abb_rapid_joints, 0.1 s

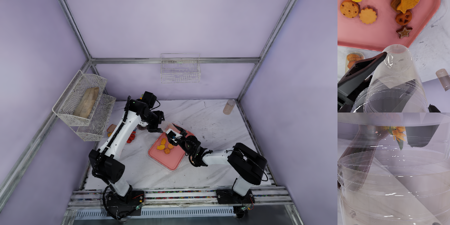R joints 51 100 42 56 14 -31, 332 48 182, 79 61 -4, 54 -66 52, 63. L joints -24 97 105 -77 22 -107, 315 99 248, 16 -47 -87, 96 -14 25, 66. Camera -118 67 899, 63 -1 -78, -2 -100 0
T_ROB_R: MoveAbsJ [50.9,99.7,41.7,55.6,13.6,-30.6], vmax, fine, tool0;
T_ROB_R: g_MoveTo 62.9;
T_ROB_L: MoveAbsJ [-23.7,97.2,104.9,-76.5,21.6,-106.5], vmax, fine, tool0;
T_ROB_L: g_MoveTo 66.3;

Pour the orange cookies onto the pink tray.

T_ROB_R: MoveAbsJ [50.8,99.6,41.8,57.8,13.1,-30.5], vmax, fine, tool0;
T_ROB_R: g_MoveTo 51.1;
T_ROB_L: MoveAbsJ [-25.0,96.7,102.7,-72.2,22.0,-108.7], vmax, fine, tool0;
T_ROB_L: g_MoveTo 50.3;
